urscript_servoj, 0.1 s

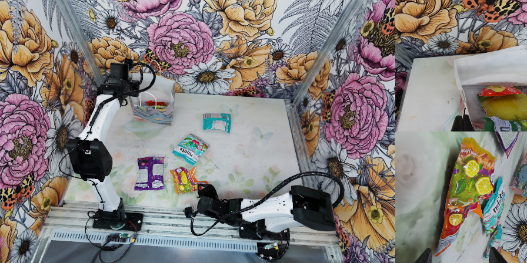R joints 84 73 22 1 37 -55, 134 -39 64, 66 44 -61, 50 35 79, 53. L joints -1 105 104 -38 -5 6, 523 308 283, 78 9 -62, 0 -99 -14, 3. Camera -174 -12 980, 56 1 -83, 5 -100 3
servoj([1.4582, 1.2708, 0.3874, 0.0182, 0.6448, -0.9580]) # right
rq_move(110) # right
servoj([-0.0131, 1.8366, 1.8162, -0.6584, -0.0946, 0.0960]) # left
rq_move(247) # left

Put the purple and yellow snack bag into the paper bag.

servoj([1.4271, 1.4324, 0.3369, 0.2315, 0.6208, -0.9822]) # right
rq_move(112) # right
rq_move(255) # left
